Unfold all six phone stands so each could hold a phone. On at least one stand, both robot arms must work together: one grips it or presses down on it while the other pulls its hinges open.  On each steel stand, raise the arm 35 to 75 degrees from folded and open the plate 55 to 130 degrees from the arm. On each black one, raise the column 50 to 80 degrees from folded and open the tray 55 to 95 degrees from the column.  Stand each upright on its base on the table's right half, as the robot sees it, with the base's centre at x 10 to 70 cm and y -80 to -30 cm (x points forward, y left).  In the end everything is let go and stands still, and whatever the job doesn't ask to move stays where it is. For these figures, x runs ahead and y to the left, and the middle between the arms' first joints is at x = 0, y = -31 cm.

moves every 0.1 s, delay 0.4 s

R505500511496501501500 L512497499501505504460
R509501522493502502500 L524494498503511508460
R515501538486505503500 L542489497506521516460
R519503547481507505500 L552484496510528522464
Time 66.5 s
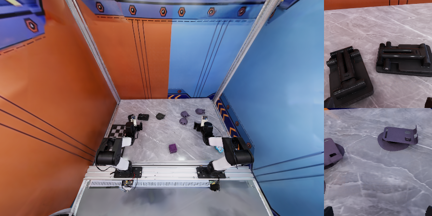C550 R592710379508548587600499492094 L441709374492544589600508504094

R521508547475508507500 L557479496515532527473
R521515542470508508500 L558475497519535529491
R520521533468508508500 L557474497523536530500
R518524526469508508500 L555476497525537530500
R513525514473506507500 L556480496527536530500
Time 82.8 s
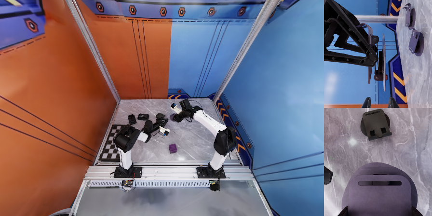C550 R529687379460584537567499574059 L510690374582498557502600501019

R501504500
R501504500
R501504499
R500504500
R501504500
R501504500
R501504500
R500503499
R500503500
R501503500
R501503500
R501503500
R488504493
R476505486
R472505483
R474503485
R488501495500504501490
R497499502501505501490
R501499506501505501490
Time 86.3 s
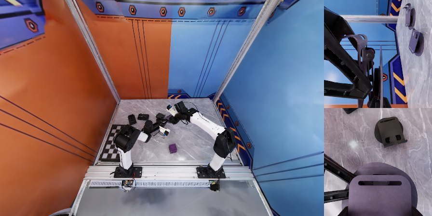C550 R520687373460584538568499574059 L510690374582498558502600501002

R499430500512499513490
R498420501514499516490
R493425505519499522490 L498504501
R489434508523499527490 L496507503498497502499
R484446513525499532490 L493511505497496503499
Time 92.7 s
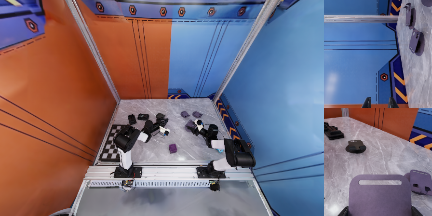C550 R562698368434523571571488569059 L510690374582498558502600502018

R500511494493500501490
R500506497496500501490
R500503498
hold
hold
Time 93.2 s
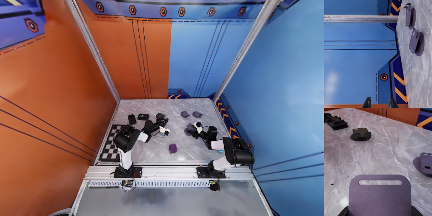C550 R562707363434532568571498570059 L510690374582498558502600501018

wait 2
R499500500500500500524
R500500500500500500524
R500500500500500500518
hold
R508494494
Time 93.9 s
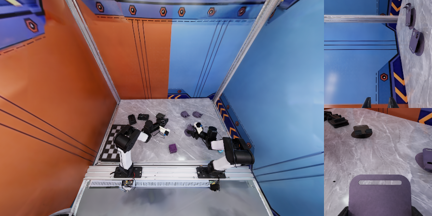C550 R562707363433532567571499571064 L510690374582498558502600501018

R515489487
R524482486497502499500
R526479488495501498500
R529482504487502496500
R532484520481504494500
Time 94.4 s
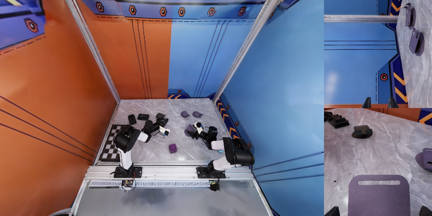C550 R566704362435531569572499569082 L510690374582498558502600501018

R528492540474507490500
R525504550467510487500
R509526556462513482500
R493540555460513478500
R478550547462512475500
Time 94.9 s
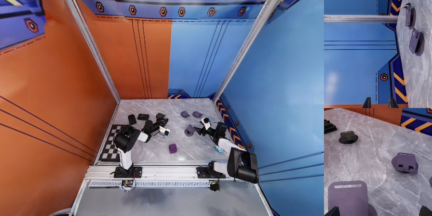C550 R578692370441539571576499565082 L510690374582498558502600501018

R476553541465513474500
R484545528472512477500
R491535518479511481500
R503521504486509487500
R509510498491507491500
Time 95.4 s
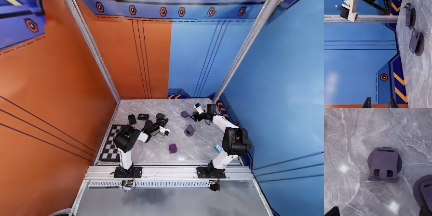C550 R571702397459575552581504558082 L510690374582498558502600501018

R509504495494505494500
R506501497497503495500
R505500499498502496500
R504500499498502497500
R503500500498501498500
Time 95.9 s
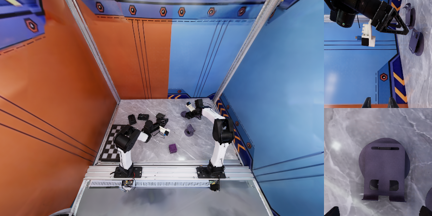C550 R568711401474588541585501552082 L510690374582498558502600501018

hold
R501502500
R500502499
hold
hold
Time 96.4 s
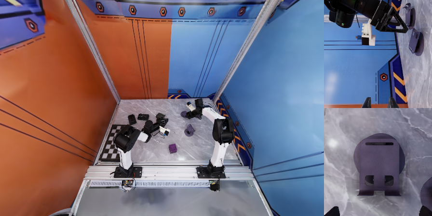C550 R570711401477589540587499550082 L510690374582498558502600501018

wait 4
R496503506
R493505511
R488513519
R483519524499500499500
R482523523
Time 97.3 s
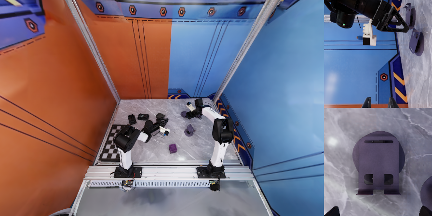C550 R570711401478589539587500550082 L510690374582498558502600501018

R485525520
R491521512
R495514511
R497505509503502500500
R497499508503501500500
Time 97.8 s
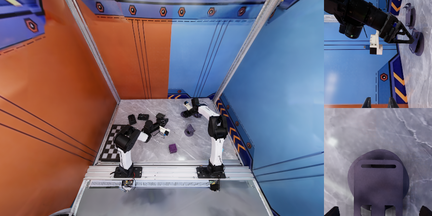C550 R564719409478590537586500551082 L510690374582498558502600501018

R497497506503501501500
R497498504
R498499503
R498500502
R498500501
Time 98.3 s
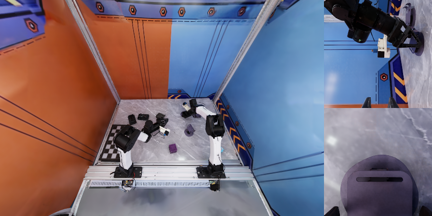C550 R564723411479590537587500550082 L510690374582498558502600501018

R498501500
R499501499
R499502498
R500502498
R500502498
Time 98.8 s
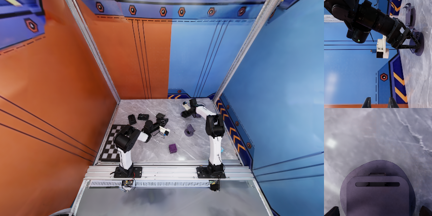C550 R563723412478589539587499549082 L510690374582498558502600501018

R500502498
R501502498
R500502498
R500501498
hold
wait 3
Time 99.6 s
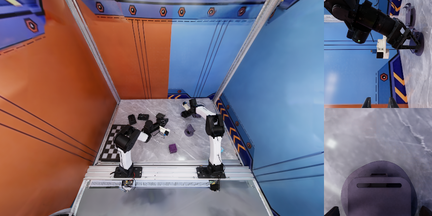C550 R563723412478590539587500550082 L510690374582498558502600501018

R500500500500500500461
R500500500500500500461
R500500500500500500480
R500499500500500499485
R500486499500500500485
R499473499500500500485
R488454488500496500490
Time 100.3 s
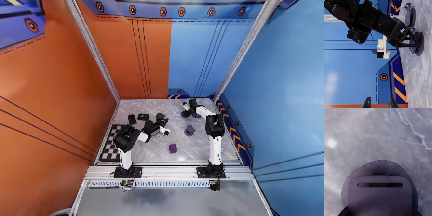C550 R563723412478590539587500550059 L510690374582498558502600501018

R477435479501493500490
R463423467504488500490
R454414461507485501490
R450419456508483502490
R451433450505483502490
R454449447502484501490
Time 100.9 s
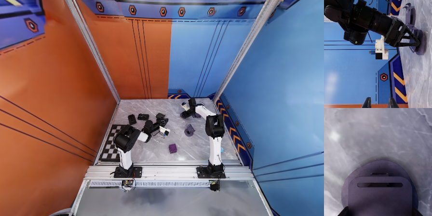C550 R556713403477592532583502555059 L510690374582498558502600501018

R455459446500486501490
R462468456501490501490
R469472465502495501490
R485478482
R497482493503502501490
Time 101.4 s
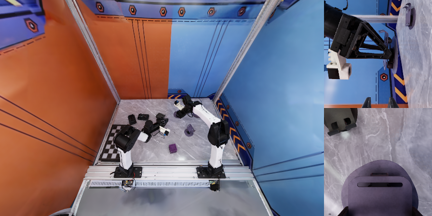C550 R536694387470590531571499571059 L510690374582498558502600501018

R505483500503503502490
R506483502504503502490
R506482502504502502490
R505482503504502502490
R504482503504501502490
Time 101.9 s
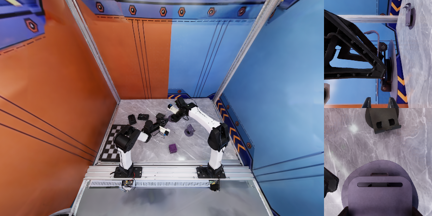C550 R526691377469591527566500575059 L510690374582498558502600501018

R502486503503501502490
R500492502
R499496502
R498497502
R498497502
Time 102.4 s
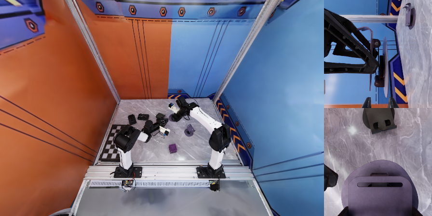C550 R528688378468590530567499574059 L510690374582498558502600501018

R499498502
hold
hold
hold
hold
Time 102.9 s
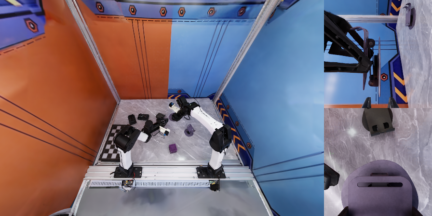C550 R528687378467590530567499574059 L510690374582498558502600501018

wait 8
R490501493
R481500486
R478500485
R477500484
R487500490
R497500497
hold
hold
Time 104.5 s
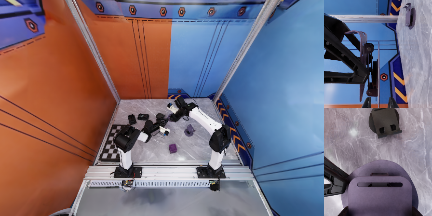C550 R522687374466590529566501575059 L510690374582498558502600501018

hold
hold
hold
hold
hold
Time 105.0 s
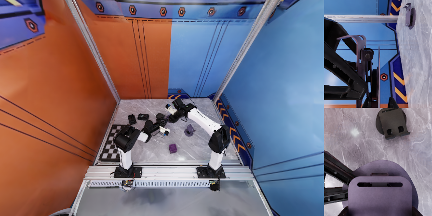C550 R521687373467590529567500574059 L510690374582498558502600501018

R500498499
R500498499 L500500500500500500482
L500500500500500500482
R499490500501499502490 L500500500500500500495
R498481500502498504490
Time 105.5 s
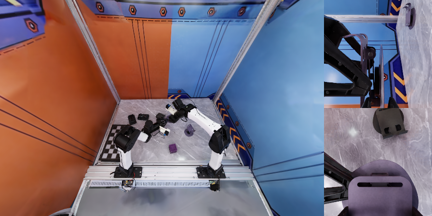C550 R521687373468590530568499574059 L510690374582498558502600501018

R498465501504498507490
R498449500507498510490 L500502500
R497435500510498513490 L500504499
R496425499512498516490 L499507498
R492429503517498522490 L498508499497500502499
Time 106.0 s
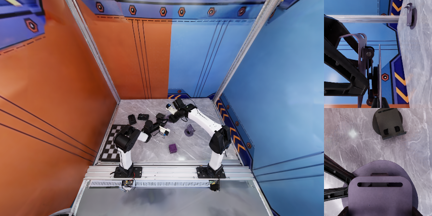C550 R522686373467589531568499573059 L510689374582496558503600503002

R490438507520499526490 L496509501497498502499
R485449512523499531490 L493512504497496503499
R479453518525499534490 L492515505496496503499
R476455521523499533490 L492515505496496503499
R473456523522499531490 L492514504496496503499
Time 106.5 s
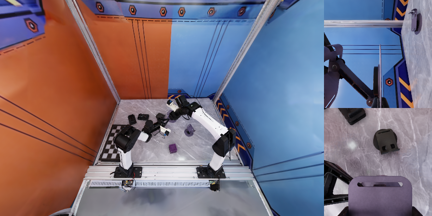C550 R520672374458580542567496574059 L513686373584493554505600505002

R476457520518498525490 L495512501497498503499
R481455515515498520490 L500510497498500502499
R488463508513497517490 L504506495
R492475504512497515490 L504505494499503501499
R496486500510498514490 L503505496
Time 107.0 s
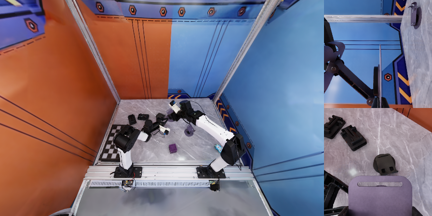C550 R517672378444562555569499573059 L509688375580496559503600503002

R499493499509498512490 L503501498
R497489501509498510490 L502497499
R495485503508497508490 L501493501
R493482504507497505490 L500491502
R493483504507497505490 L500491502
